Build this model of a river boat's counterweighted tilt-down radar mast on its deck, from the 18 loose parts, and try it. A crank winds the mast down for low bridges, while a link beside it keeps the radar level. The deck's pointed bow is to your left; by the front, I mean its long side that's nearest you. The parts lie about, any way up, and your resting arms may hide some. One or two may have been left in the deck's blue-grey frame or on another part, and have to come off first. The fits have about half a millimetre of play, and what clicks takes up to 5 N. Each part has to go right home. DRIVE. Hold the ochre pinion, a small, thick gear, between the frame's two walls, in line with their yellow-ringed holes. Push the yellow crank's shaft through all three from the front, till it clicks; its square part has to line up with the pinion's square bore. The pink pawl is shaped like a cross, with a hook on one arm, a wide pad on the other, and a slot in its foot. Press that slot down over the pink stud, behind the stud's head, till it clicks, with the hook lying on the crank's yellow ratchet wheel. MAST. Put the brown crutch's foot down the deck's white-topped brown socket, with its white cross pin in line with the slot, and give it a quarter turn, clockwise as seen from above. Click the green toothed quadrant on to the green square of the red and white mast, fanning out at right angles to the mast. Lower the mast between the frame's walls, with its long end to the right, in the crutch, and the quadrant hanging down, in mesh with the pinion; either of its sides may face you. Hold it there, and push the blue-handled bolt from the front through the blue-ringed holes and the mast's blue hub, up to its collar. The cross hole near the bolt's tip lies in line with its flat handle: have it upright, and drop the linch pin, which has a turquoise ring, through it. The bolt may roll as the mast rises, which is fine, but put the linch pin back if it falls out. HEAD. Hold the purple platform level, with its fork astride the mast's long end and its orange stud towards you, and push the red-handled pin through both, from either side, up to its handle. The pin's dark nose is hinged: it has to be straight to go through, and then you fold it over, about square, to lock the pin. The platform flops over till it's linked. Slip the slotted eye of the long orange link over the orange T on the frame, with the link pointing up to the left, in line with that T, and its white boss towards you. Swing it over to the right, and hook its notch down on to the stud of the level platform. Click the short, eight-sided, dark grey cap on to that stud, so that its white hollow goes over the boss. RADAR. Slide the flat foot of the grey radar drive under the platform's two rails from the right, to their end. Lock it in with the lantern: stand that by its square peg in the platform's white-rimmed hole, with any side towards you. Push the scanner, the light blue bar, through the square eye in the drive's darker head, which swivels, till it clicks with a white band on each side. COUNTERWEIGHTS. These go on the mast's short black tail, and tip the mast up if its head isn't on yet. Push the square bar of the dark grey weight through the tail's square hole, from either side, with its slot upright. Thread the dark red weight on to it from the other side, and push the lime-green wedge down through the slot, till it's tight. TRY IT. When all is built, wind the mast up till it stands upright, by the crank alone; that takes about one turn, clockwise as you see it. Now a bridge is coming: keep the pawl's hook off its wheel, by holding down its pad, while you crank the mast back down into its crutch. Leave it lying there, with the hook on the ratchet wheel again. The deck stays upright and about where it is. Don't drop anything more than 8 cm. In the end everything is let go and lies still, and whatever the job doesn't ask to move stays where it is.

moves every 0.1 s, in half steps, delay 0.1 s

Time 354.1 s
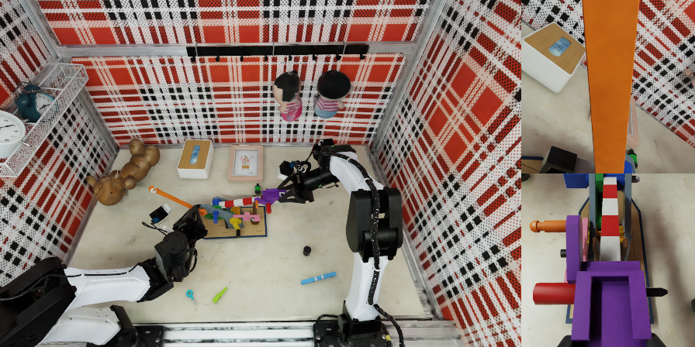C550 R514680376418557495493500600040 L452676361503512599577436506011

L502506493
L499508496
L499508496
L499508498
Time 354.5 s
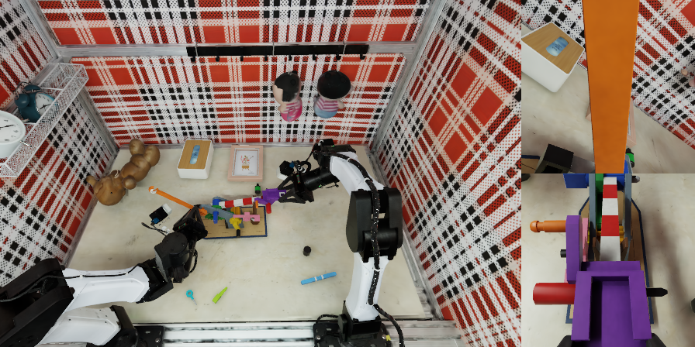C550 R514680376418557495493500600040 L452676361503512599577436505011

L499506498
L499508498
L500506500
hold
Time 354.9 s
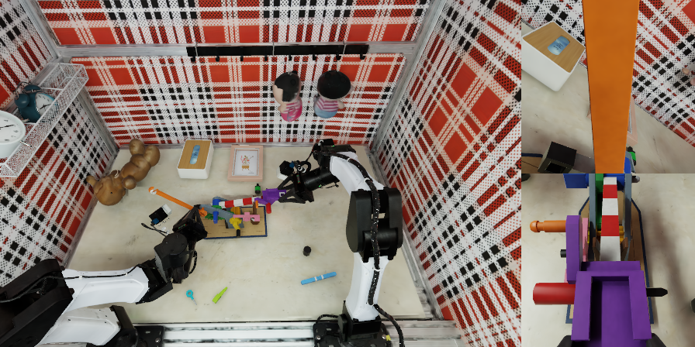C550 R514680376418557495493500600040 L452676360503512599577436505011

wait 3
L500500503
L498500504
L499500506
L499498506
L498498507
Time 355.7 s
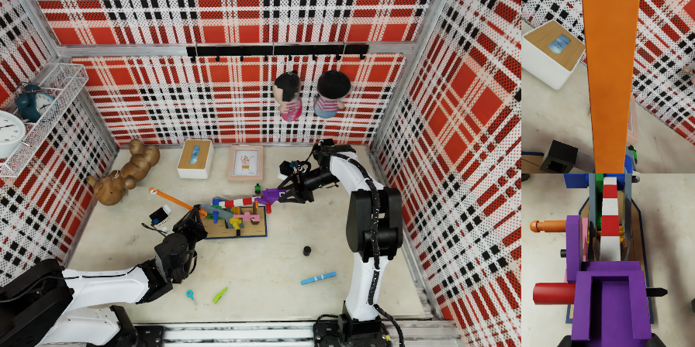C550 R514680376418557495493500600040 L452677360504513599577437505011

L499498508
L498498510
L499498508
L499498511
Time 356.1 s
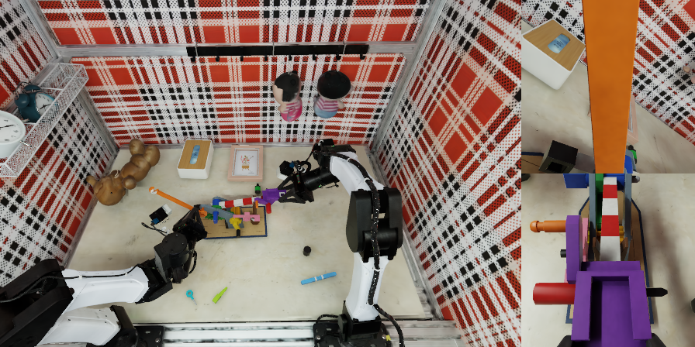C550 R514680376418557495493500600040 L452677361504513599577437505011

L499498511
L499496511
L500494510
L502492512
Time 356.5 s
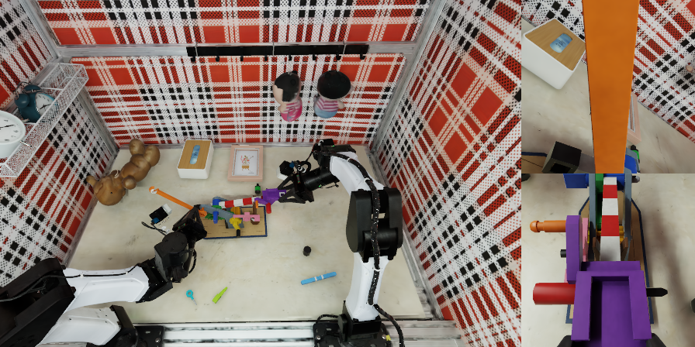C550 R514680376418557495493500600040 L451678361504514599577437506011

L500492513
L500490513
L502488514
L503488513
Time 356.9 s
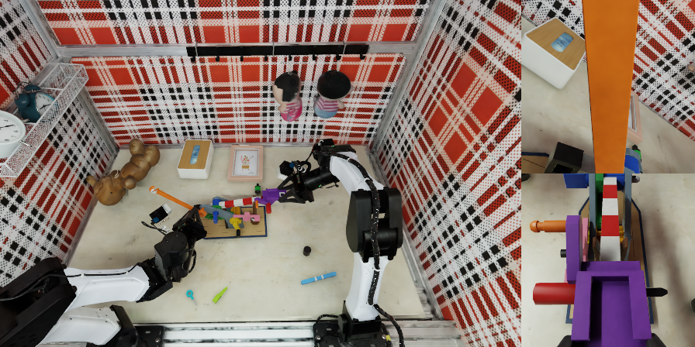C550 R514680376418557495493500600040 L451678362504514599578437506011

L503488513
L502486514
L500486516
L500500500500500500490
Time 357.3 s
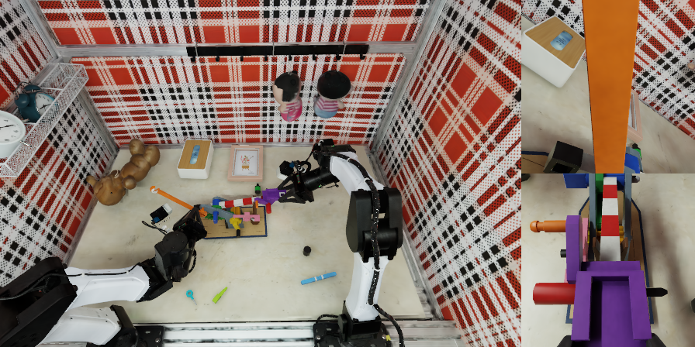C550 R514680376418557495493500600040 L451678362504515599578437506011

hold
L499500498
hold
L502500496
L502500493
L501500492
L500498490
L496498493
L496498495
L496500498
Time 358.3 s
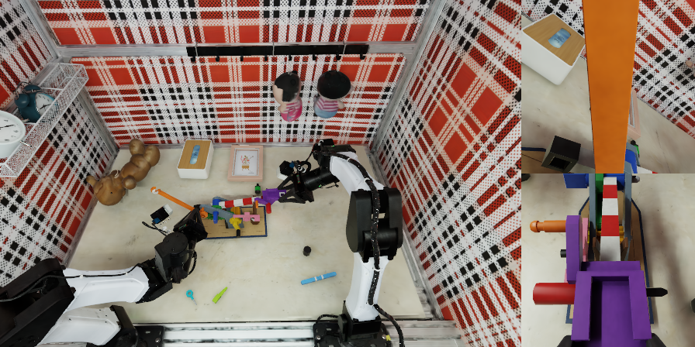C550 R514680376418557495493500600040 L452678361505515599578437505011

L496500498
L496500498
L496500498
hold
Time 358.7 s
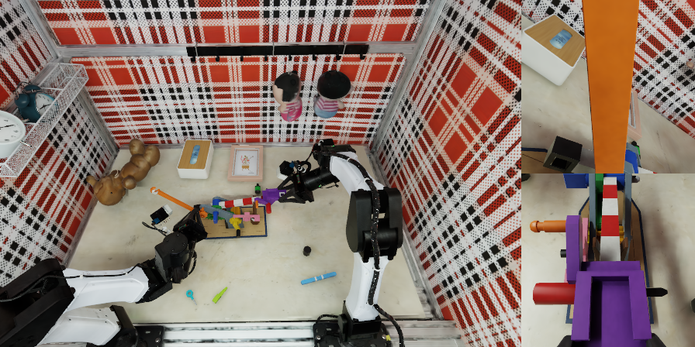C550 R514680376418557495493500600040 L452678361504515599578437506011

hold
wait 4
L501496502
L501494502
L503490503503502500490
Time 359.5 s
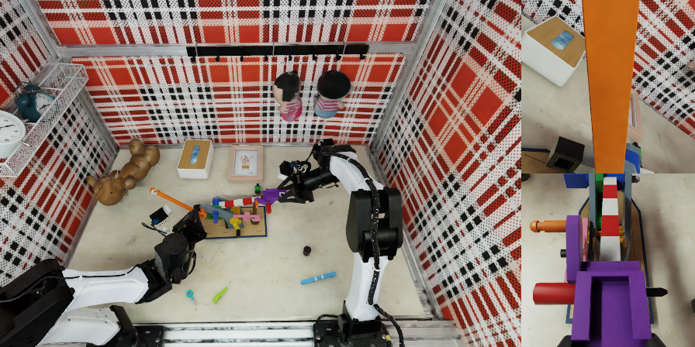C550 R514680376418557495493500600040 L451678360504515599578437506011

L503488503
L505486503
L505482503504502499490
L504486505
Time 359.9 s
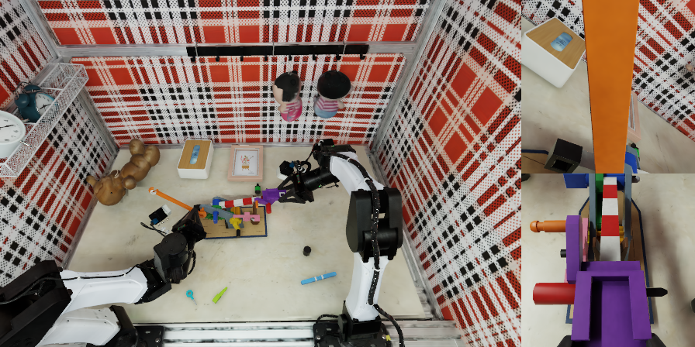C550 R514680376418557495493500600040 L451677360504514599577437506011

L505488503
L507490505
L507490505
L507490505
L505490503
L505490503
L505490503
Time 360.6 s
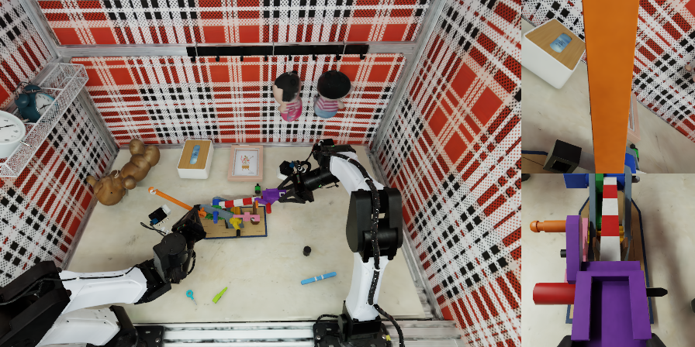C550 R514680376418557495493500600040 L451677360504514599578437506011

L504490505
L504492505
L503496503
hold
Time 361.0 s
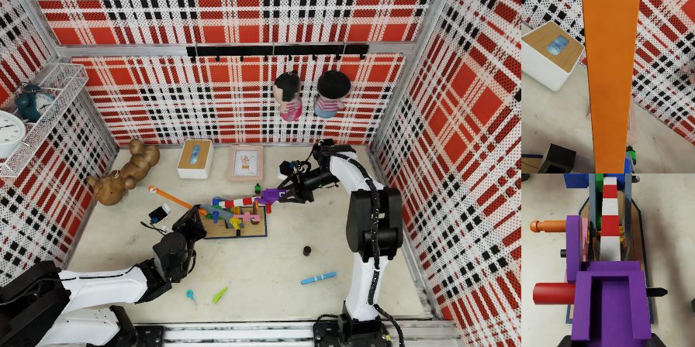C550 R514680376418557495493500600040 L452676361505512599577437504011

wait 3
L500504500498498501490
L498506501
L498506501
L496506501
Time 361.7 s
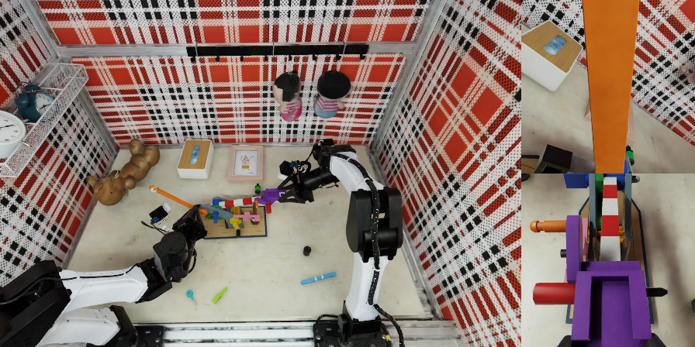C550 R514680376418557495493500600040 L452676361505512599577437504011

L497504500
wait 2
L497502500
L497502503
L495502504
L495502504
L497500505
L495500507
L495500507
L495498507
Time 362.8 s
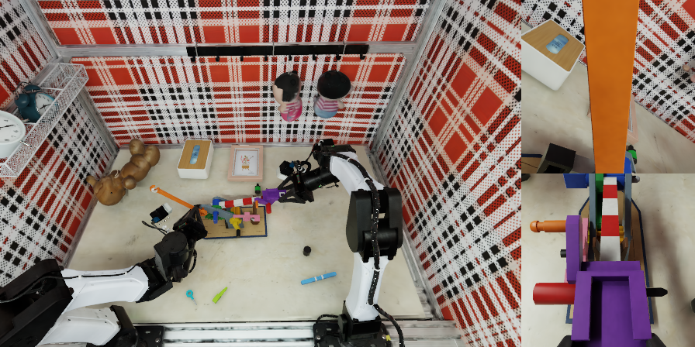C550 R514680376418557495493500600040 L452677361504513599578437505011

L496498508
L496498508
L498498507
L498498507
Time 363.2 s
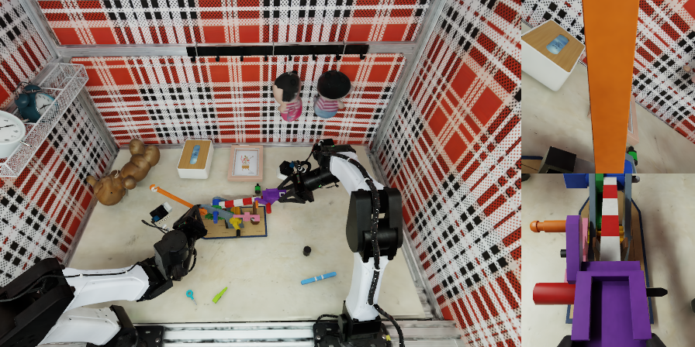C550 R514680376418557495493500600040 L452677362504513599578437505011

L498498507
L497498505
L497498505
L497498505
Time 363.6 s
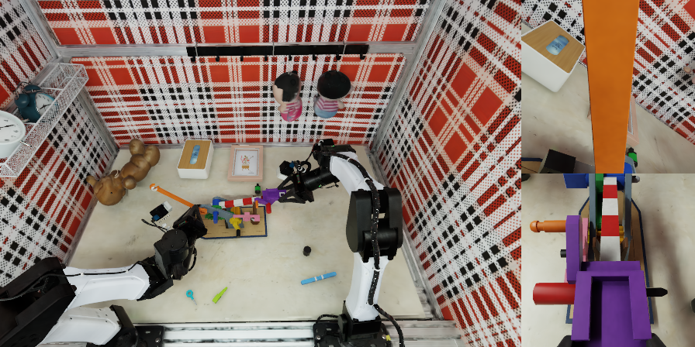C550 R514680376418557495493500600040 L452676363504513599578437505011

L497498505
L498498504
hold
hold
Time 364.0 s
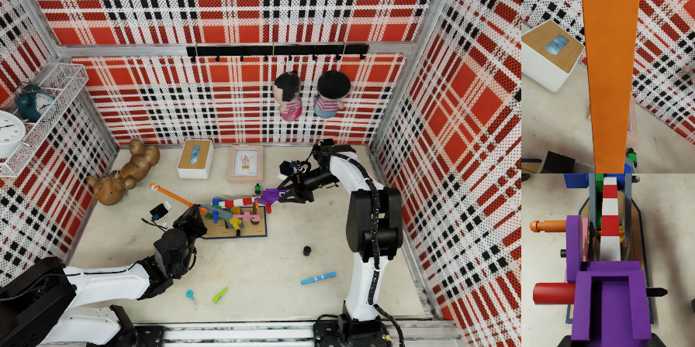C550 R514680376418557495493500600040 L452676363505513599578437505011

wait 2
L498498504
L498498507
L498500507
L499500506
L498500504
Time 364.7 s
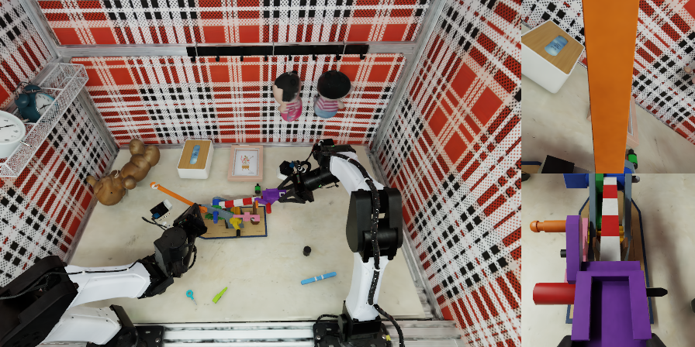C550 R514680376418557495493500600040 L452676364505513599578437505011

L498498504
L498500504
L498500504
hold
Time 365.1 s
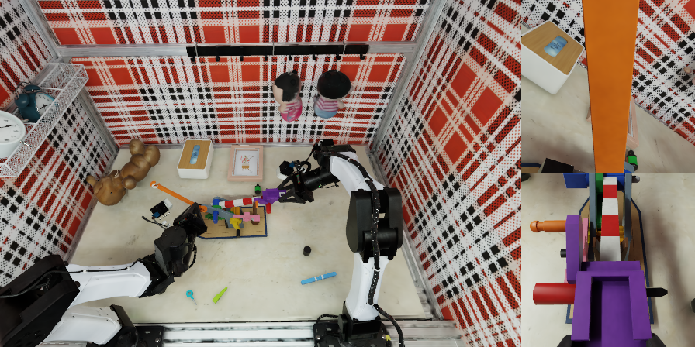C550 R514680376418557495493500600040 L452676365505513599578437505011

L500500500
hold
L499500498
L499500496
L498500494
L498500494
L503498495498500517490
L506494495498500533490
L509492495498498548490
L509492495496498555490
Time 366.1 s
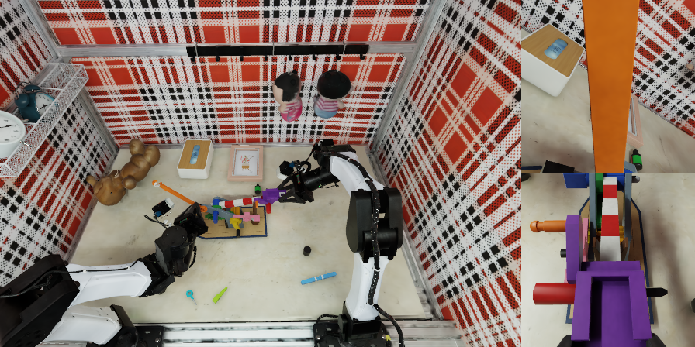C550 R514680376418557495493500600040 L452676365504514599582443504011

L510492497496498561490
L509494498496496561490
L510496500497496562490
L510496500497496562490
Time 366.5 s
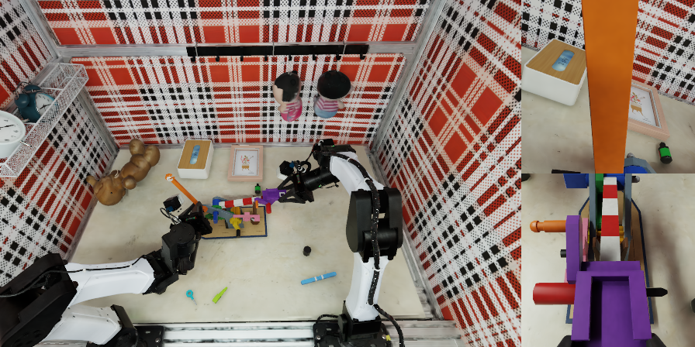C550 R514680376418557495493500600040 L454675365500516599595468505011

L512498498496498561490
L513498500496498561490
L513500500496498561490
L513500500496498561490
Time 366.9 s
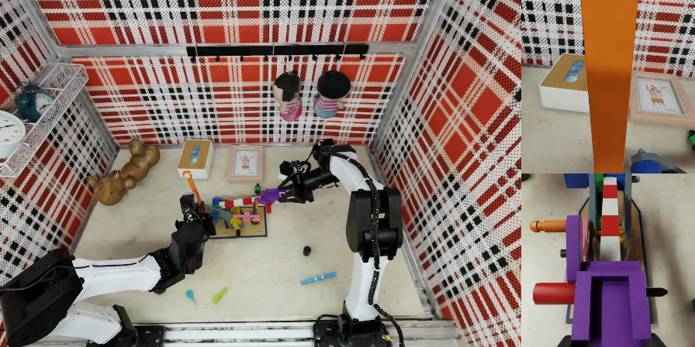C550 R514680376418557495493500600040 L456675365495516599600497506011

L514502498496498561490
L515502496496498561490
L513502494496498561490
L512504493495500559490
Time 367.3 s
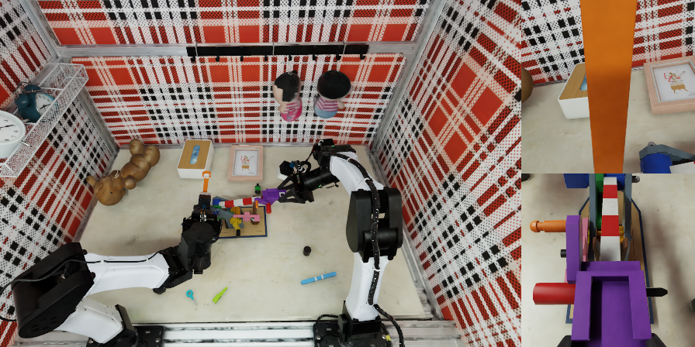C550 R514680376418557495493500600040 L459675365489515598595530506011

L512504493495500559490
L511506494496498561490
L509506495496498561490
L508508494497498559490
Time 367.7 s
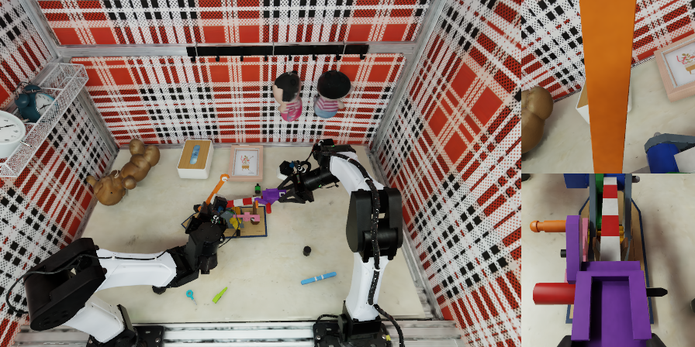C550 R514680376418557495493500600040 L460676365486514598585553505011

L508506494497498559490
L509508492497498559490
L508508494497496559490
L505508493497496559490
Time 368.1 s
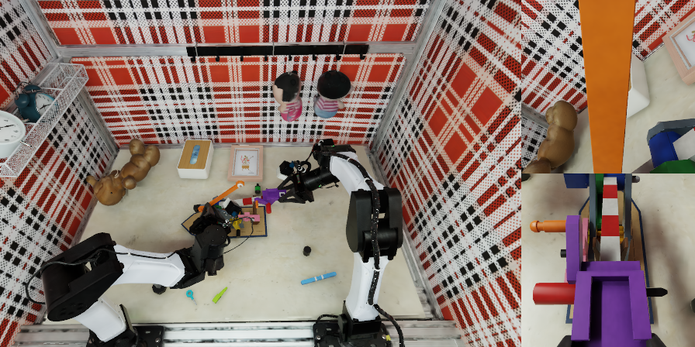C550 R514680376418557495493500600040 L462678365482510598563578504011

L505508493497498559490
L506510495497498559490
L503506495499498543490
L502502493500500526490
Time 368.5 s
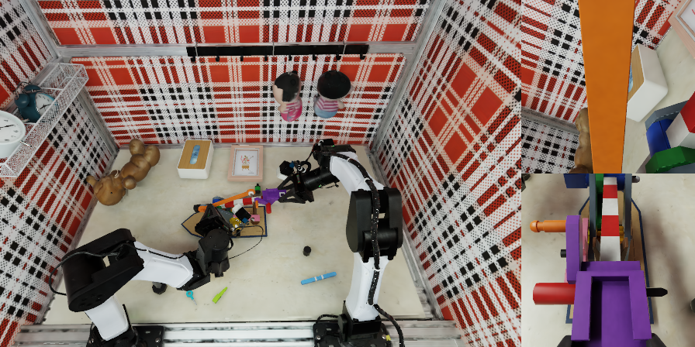C550 R514680376418557495493500600040 L463680365478506597538592503011

L501498492499500511490
L499496493
L499496493
L499496493
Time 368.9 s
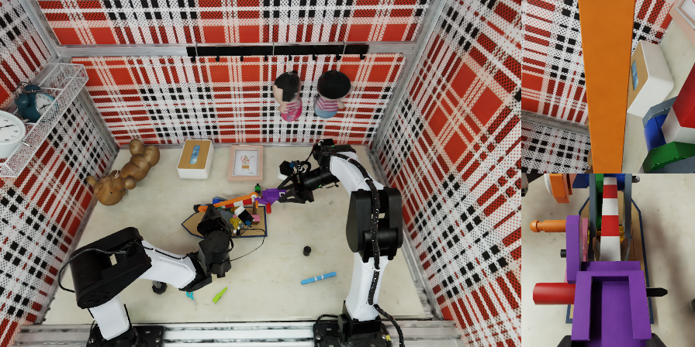C550 R514680376418557495493500600040 L464680365478505597533594502011

L499496493
L498496494
L496496495
L496496495
L496496495
L497496497
L496496498
L496496498
L496498498501500502490
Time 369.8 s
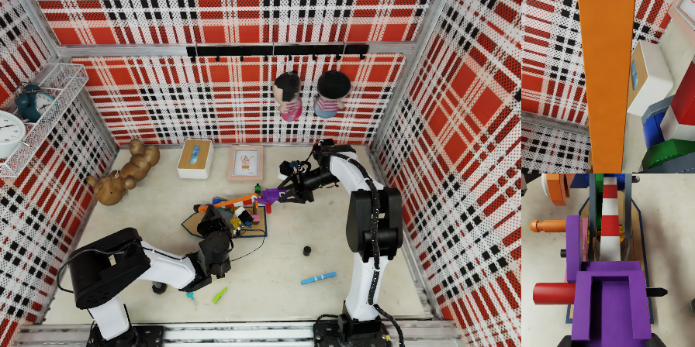C550 R514680376418557495493500600040 L464680365479506598532595502011

L494498499501502504490
L496500498501504507490
L496500498500504510490
L496500501502502509490
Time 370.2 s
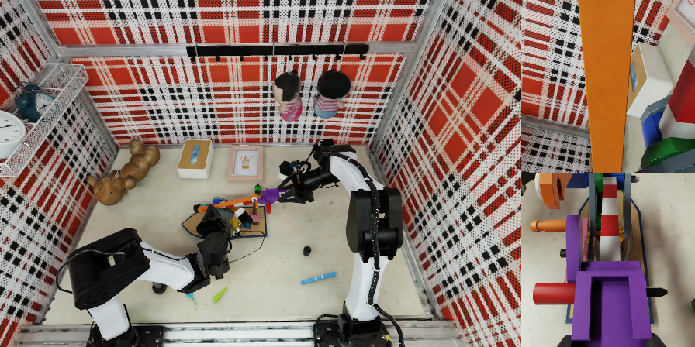C550 R514680376418557495493500600040 L464681365481505598531595501011

L496498501
L494498502
L494498502
L495498504
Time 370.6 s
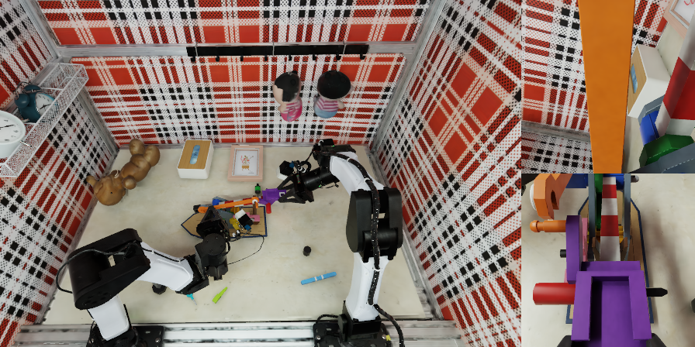C550 R514680376418557495493500600040 L464681364483505598527596500011

L495498504
L495496504
L497496503
L498496501
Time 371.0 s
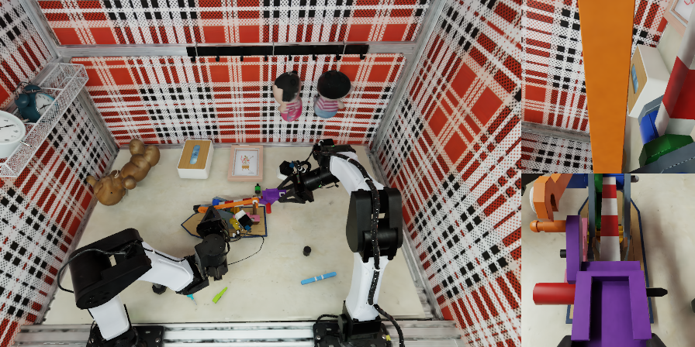C550 R514680376418557495493500600040 L464681364483504598527596500011

L498496501
L498496501
L498496501
L498496501
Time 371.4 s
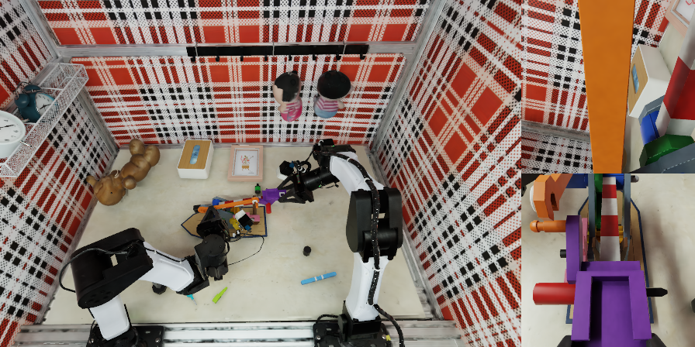C550 R514680376418557495493500600040 L464681364482504598527596501011

L500500503501496504490
L501502502500496510490
L501504502500496518490
L501506502498496525490
L501506502498498520490
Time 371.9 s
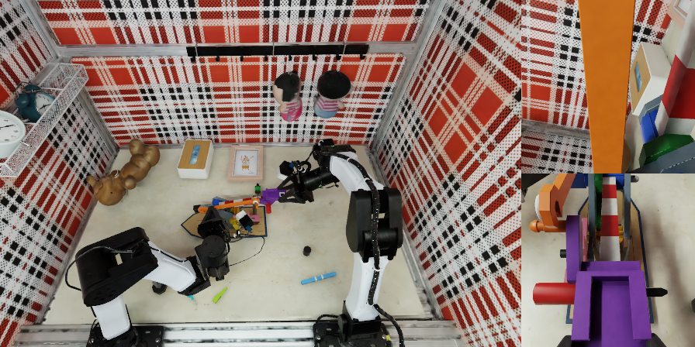C550 R514680376418557495493500600040 L464681364481502598521598502011

L501504502499498514490
L501502502497498513490
L501502502498500510490
L501502502498500507490
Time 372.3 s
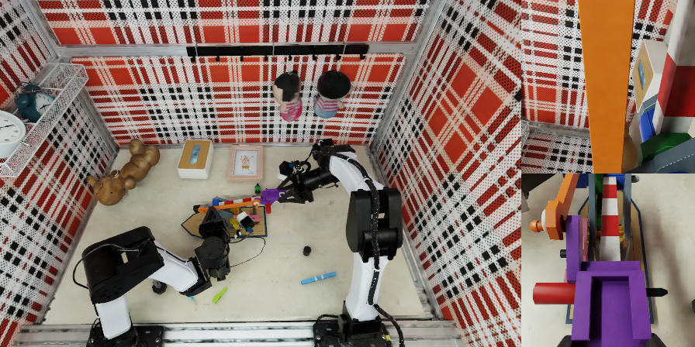C550 R513680376418557495493500600040 L464682364480501598518598502011

L501502502497500505490
hold
hold
hold
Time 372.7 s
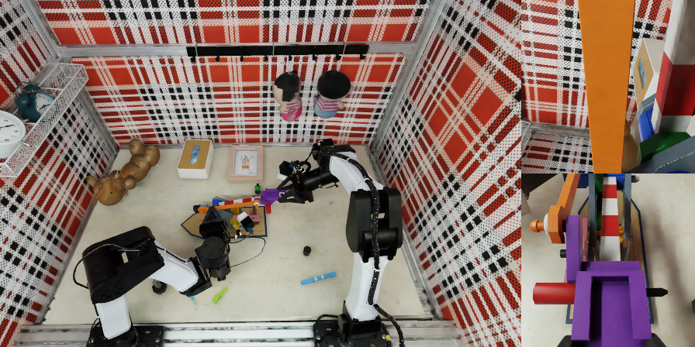C550 R513680376418557495493500600040 L464682364480502598516599502011

hold
hold
hold
hold
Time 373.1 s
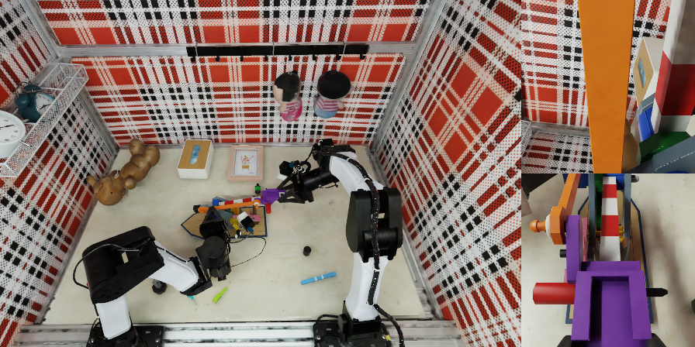C550 R513680376418557495493500600040 L464682364479502598516599501011

hold
hold
hold
hold
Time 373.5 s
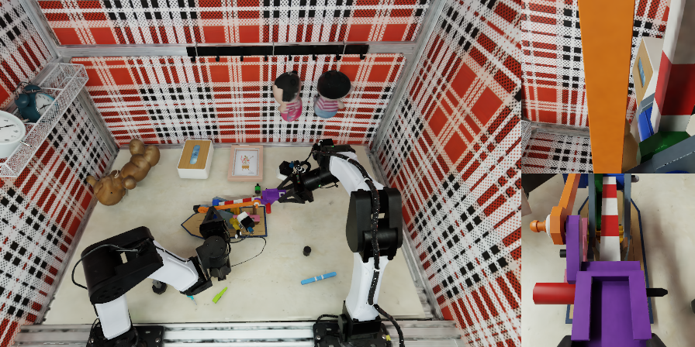C550 R513680376418557495493500600040 L464682364479502598516599501011

L501502502499500506490
L503504500499500508490
L503504500499500508490
L503504500499500508490
L503504500501500507490
L503504500501500507490
L503504500501500507490
L503504500501500507490
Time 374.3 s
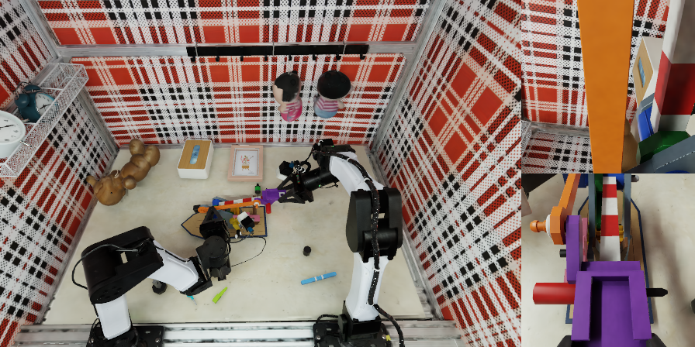C550 R513680376418557495493500600040 L464682364479502598515599501011

L503504500499502508490
L503504500498502507490
L503504500498502507490
L503504500498502507490
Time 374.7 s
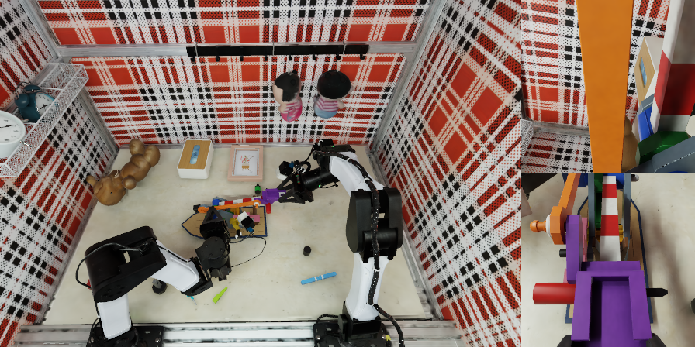C550 R513680376418557495493499600040 L464682364479501598515599502011

L500500500500500503514
L497496497502500499513
L497498497502500493510
L502500499504502486500
